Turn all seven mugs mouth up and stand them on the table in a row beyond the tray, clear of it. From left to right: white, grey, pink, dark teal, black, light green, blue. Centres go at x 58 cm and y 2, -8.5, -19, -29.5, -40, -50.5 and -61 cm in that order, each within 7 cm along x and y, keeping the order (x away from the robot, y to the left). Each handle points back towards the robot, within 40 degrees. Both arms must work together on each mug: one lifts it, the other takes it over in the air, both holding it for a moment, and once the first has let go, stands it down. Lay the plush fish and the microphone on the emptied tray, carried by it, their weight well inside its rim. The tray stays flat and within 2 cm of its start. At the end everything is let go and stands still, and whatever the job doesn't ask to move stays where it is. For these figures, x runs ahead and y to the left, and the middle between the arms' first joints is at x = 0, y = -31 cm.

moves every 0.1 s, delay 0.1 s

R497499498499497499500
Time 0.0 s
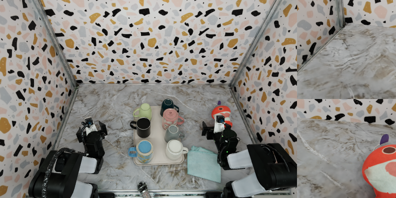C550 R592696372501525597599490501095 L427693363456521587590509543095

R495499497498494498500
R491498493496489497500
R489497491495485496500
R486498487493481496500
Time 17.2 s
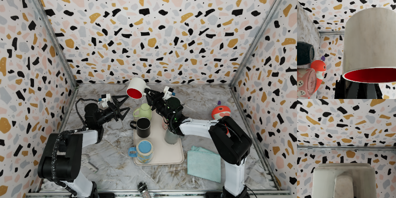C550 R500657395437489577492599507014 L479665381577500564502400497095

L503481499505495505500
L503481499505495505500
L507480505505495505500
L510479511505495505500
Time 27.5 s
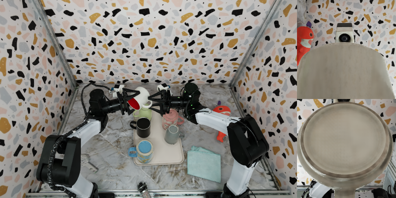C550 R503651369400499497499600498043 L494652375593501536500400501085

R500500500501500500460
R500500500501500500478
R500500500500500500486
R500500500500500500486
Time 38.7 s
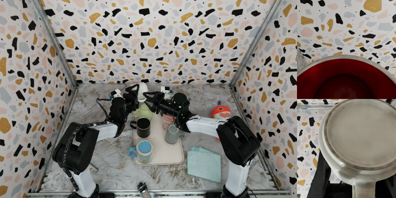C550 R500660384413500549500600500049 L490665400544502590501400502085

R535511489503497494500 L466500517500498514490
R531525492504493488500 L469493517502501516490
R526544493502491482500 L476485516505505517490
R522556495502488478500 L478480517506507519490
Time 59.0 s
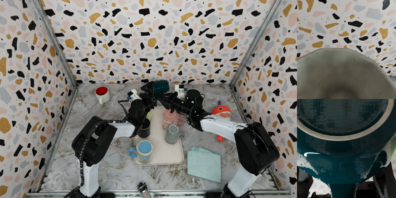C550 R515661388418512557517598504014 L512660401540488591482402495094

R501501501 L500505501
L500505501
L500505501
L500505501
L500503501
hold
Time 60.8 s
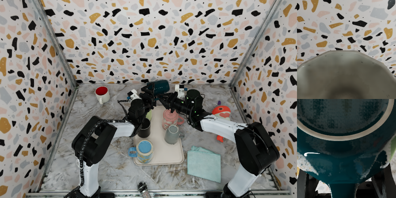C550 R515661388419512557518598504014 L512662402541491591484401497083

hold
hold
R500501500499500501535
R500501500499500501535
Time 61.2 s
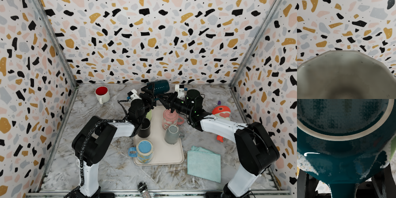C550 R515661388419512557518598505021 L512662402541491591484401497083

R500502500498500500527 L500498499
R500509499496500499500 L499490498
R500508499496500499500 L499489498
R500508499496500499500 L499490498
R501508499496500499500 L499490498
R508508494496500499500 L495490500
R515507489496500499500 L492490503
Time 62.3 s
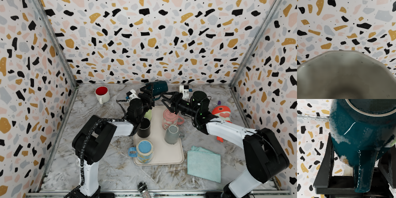C550 R523655382418509557516599507048 L508666404542495591490401499083

R525521486503493490500 L501495512503504520490
R522529487504490487500 L504493512504505523490
R520533489506488485500 L505496513504506525490
R518533489507486483500 L504500514503506527490
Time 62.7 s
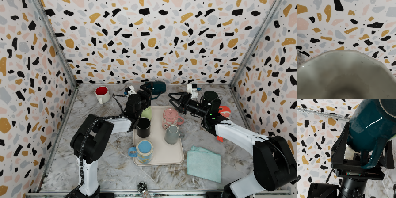C550 R531655380415510552522596517048 L508667408545503589511401498083

R516533490509484481500 L504504515502505528490
R515531490511483481500 L504508515501505529490
R513527493513482481500 L505513516500505530490
R512529495513481481500 L506518517499505531490
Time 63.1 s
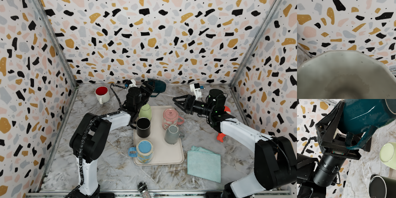C550 R536658378411517543533588534048 L508666413547513588536407494083

R511534496512481481506 L505523517498505531490
R511540496510481481506 L504525517498505531490
R510542495510481481505 L503525517498505531490
R510541494510481482500 L503523517499504531490
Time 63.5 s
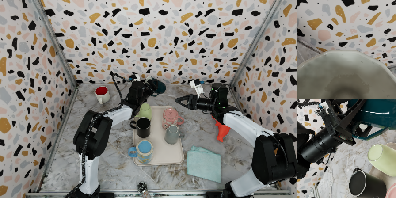C550 R540661379409526533540573555055 L510672418545526585560421493083

R510540493510481483500 L502522517499504531490
R510540492509481483500 L501521517499504532490
R511541491508481484505 L500522517499503532490
R511540490508481484505 L500523517499503532490
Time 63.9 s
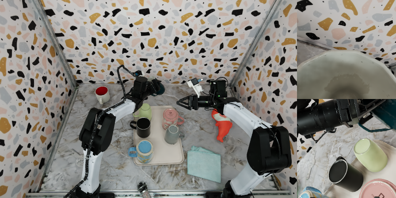C550 R542665381410536524541553574058 L511676424541538583579440488083

R513540490507481484500 L499525516499502532490
R515539490507480484500 L500526516498502532490
R517540490506481484500 L501528514498502532490
R519541489505481484500 L502527514498503531490
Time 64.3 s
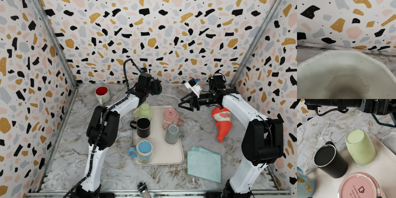C550 R545669383412545516533532589060 L511682430531548582592465485083

R520541487505481483500 L501529513498502530490
R520539488504480483500 L499530514498502528490
R520538487504480483500 L498532514498501524490
R521538486503481484500 L497533514498501522490
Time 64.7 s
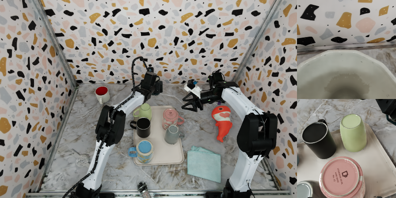C550 R550673385418556510519511598060 L513689436523554581597487481083

R520537484501483485500 L498532513498500516490
R518534484498486487500 L498529510498499511490
R515531486496488489500 L499524508498499507490
R512529486493491492500 L498515506499498505490
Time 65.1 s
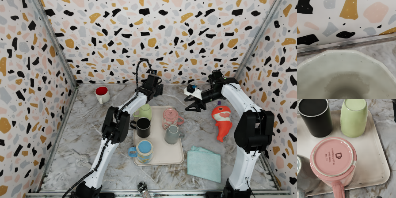C550 R554677385425566507505496600060 L513699440518557580598498479083

R511528486491493493500 L498511504499498503490
R510527485490495494500 L497509502500498503490
R509526485490496495500 L496509501500498503490
R509525486490496496500 L496511501500498503490
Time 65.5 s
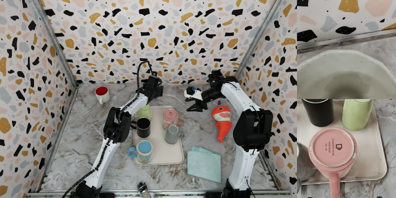C550 R555678385428569505498491600060 L514701440518558580598498479083

R509525487490496496500 L496514502500498502490
R509524487489497496500 L496517501500498502490
R508524487488497496500 L496519501499498502490
R507524486487498497500 L496519500499498503490
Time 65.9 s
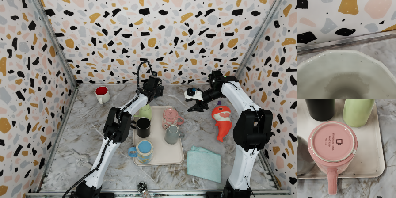C550 R557679386430571505494487599060 L514702441518557580598498479083

R506523485487499498500 L497517499499498503490
R505524484486500498500 L497514499499498503490
R505523484486501499500 L496513500499498503490
R505523484485501499500 L496512500499498503490
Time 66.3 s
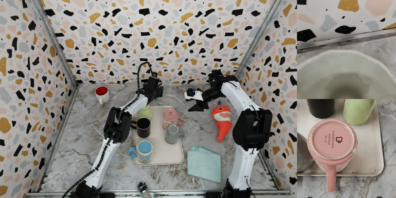C550 R557679386431572505493486599060 L514703441518557580598498479083

R504522485486501499500 L496512500499498503490
R503518487488500499500 L496511500499498502490
R501510489492500499500 L496511499498498502490
R500502493497500500500 L497510498
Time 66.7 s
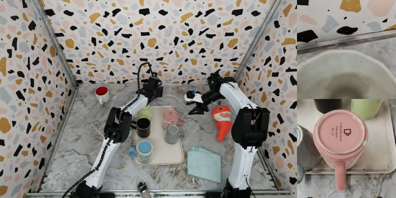C550 R558685383431573497493497600060 L513703441517556581598499480083

R500498497 L498510497
R500497499 L499510497
R500494501 L499510497
R500495501 L499509497
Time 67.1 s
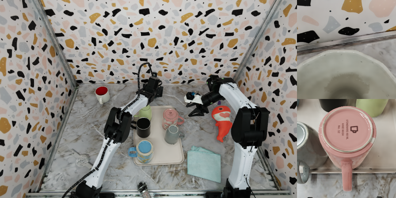C550 R558686382432573496493500600060 L513703441516556581598500481083

R500495501 L498509497
R499495501 L499509497
R499495501 L499509497
R499495501 L499509497
R500495501 L499509497
R500497501 L499508497
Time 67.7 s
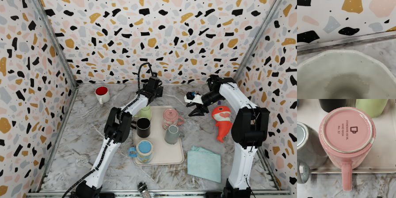C550 R558685382431573496493499600060 L513703441516556581598500481083

L499508497
L499508497
L499508497
L499508497
L499508497
L499507498
R496508501 L499507498498500501514
R492517501 L499507497498500501513
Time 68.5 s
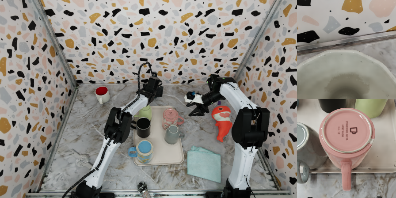C550 R558685382431573497494498600060 L513703442516556581598500481083

R488526501499500500500 L499507497498500501512
R486529501 L500497501
R484529502 L502484504505500498500
R483532502 L503478506507500497500
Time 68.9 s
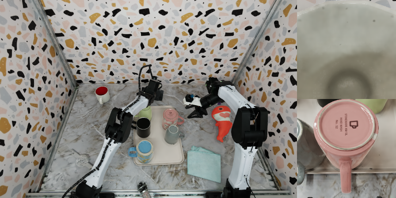C550 R557692382431573497494498600060 L512711439513563577598502481094

R487525502 L503478507507500497500
R488524503 L503477506506500497500
R489525503 L503476506506500497500
R489528500497500500500 L502478505505500498500
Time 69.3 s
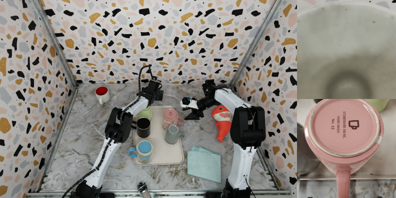C550 R554696383431573499494496600060 L512711440514561578598502481094

R490525499496500499500 L501480504504500498500
R491525499496500499500 L501482503503500498500
R491525498496500499500 L501483503503500498500
R491526497495500499500 L501485502
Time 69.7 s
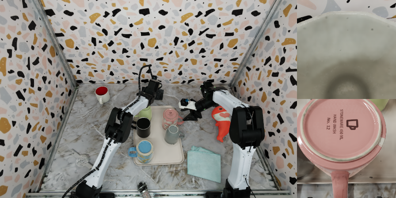C550 R553699383431572500494495600060 L512709440514560579598501481094

R491527497495500499500 L501490502
R492527497495500499500 L501497501
R492527496495500499500 L500502500
R493524497495500499500 L500504499
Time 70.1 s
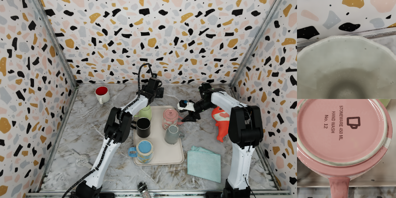C550 R551702383431572499494495600060 L513705441515557581598500481094

R494521497495500499500 L500504499
R495518497495500499500 L500504499
R495517496495500499500 L500504499
R495517496495500499500 L500504499
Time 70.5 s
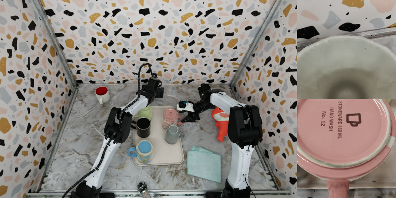C550 R551703383431572499494495600060 L513705441515557581598500481094

R495517496495500499500 L500504499
R496515496496500499500 L500504499
R498509497498500499460 L500503499
R500504499499500499460 L500503499
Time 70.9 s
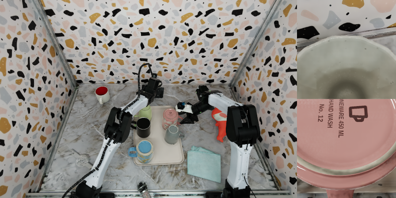C550 R550707382431573496493499600042 L513705441515557581598500481094

R501501501500500500460 L500503499
R501500500500500500479 L500503499
R501500500500500499486 L500503499
R501500500500500499486 L500503499
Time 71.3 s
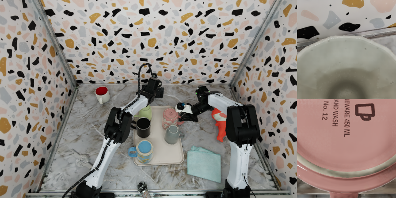C550 R550707382431572496494499600015 L513705441515558580598500481094

R501500500500500500486 L500503499
L500503499
L500503500
L500503500
L501502500
L501502500
L501502500
L500502500
hold
L500502500
L500502500
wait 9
R500488501 L499494493
R500476503 L497488485
R499461505 L495482480
R498448506 L497466479
R497442506503500503490 L501451484506500497500
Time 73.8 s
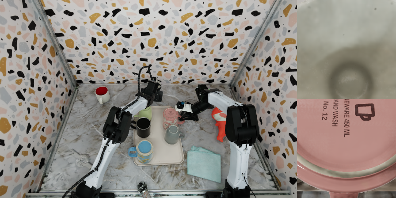C550 R550703382435576494493502600015 L510710435513563576598502481094

R493437505501502506490 L498444484506500494500
R491433503498504509490 L493446481505499491500
R489432502494508512490 L486450479503498487500
R486435501491511515490 L483451479503498484500
